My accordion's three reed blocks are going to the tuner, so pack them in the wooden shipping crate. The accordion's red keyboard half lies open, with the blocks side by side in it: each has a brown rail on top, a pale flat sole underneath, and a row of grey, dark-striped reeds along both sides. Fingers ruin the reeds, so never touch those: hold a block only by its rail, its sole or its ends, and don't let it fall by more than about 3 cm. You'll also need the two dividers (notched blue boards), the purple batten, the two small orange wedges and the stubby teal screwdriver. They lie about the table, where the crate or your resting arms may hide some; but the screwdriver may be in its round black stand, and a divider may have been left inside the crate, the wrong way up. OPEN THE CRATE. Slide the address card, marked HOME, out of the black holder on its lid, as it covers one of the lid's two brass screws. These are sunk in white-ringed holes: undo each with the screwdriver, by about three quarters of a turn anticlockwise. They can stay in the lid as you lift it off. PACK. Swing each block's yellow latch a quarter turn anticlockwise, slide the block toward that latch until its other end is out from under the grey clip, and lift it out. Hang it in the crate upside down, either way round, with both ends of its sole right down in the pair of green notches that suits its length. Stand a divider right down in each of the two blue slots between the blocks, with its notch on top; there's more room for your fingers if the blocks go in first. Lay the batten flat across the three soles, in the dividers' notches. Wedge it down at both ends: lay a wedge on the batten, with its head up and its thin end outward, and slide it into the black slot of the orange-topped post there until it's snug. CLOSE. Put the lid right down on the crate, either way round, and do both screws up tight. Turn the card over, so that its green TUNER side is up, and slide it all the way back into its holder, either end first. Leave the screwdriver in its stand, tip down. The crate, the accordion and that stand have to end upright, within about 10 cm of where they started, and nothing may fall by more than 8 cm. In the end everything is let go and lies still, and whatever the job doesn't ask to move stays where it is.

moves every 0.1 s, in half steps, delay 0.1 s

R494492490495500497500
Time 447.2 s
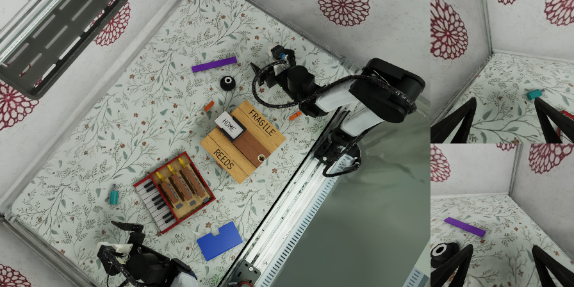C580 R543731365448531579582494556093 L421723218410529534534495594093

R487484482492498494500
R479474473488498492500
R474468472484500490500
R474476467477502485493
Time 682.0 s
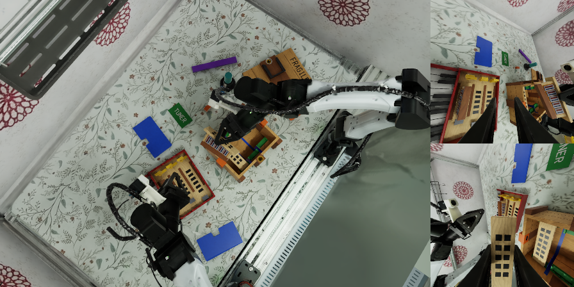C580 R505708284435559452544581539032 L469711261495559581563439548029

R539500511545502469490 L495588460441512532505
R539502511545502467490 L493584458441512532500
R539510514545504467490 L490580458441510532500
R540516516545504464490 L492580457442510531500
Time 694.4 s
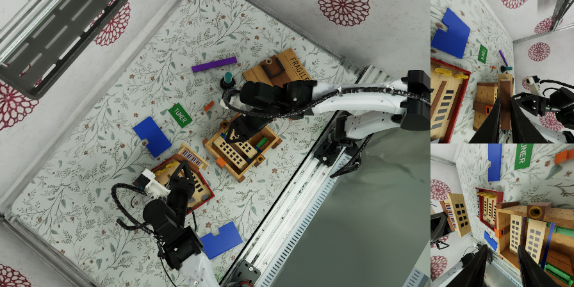C580 R514717288441569459553572545047 L479706271509536593525409533016

R459406483457488558500 L547424515548496461490
R460404484459488559500 L544424515550496463490
R466404485460488558505 L535438510542496466490
R467404486462488557505 L524450506535494473490
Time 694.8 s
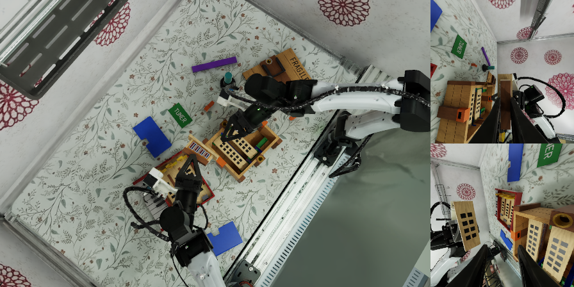C580 R509712287430547447538588528048 L486699274511514598506401514016

R471408488465490554500 L511460498524494482490
R474416491471490549500 L508468493518496490490
R482426494478490542500 L505480490510498497490
R486428496484492540500 L507492489
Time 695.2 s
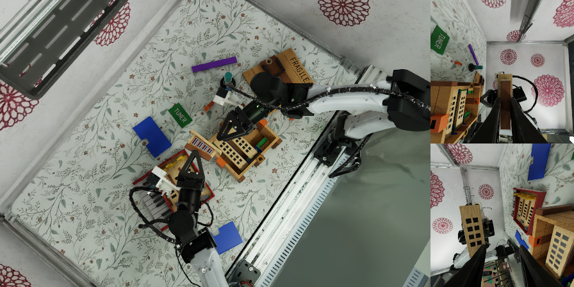C580 R504706285424525440523597511051 L487694276510502599497400502016

R489432496486492539500 L508500491
R492438497487494534500 L508502491
R493442498486494533500 L506500492
R494442500487494534500 L506496495
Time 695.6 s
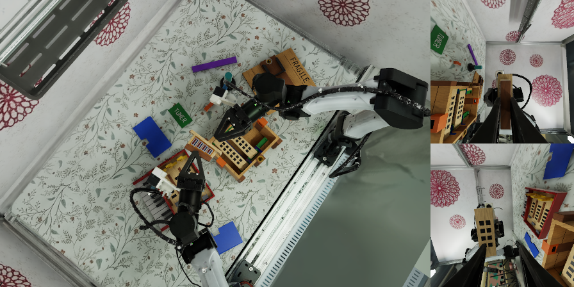C580 R502702284423511438513599502051 L488694276509502600496400502016

R499448498492494531500 L505490496
R502454499498496525500 L503488497
R506456500503496521500 L502490496
R506462500503496519500 L502496499
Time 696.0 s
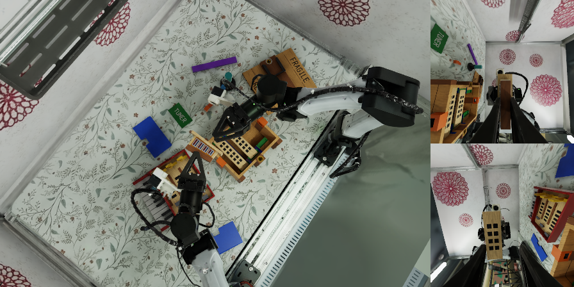C580 R500699284423503437507600496051 L488694275510501600496400501016

R506468500503496516500
R504470502505498515500
R504476502505498512500
R503482500503500510500
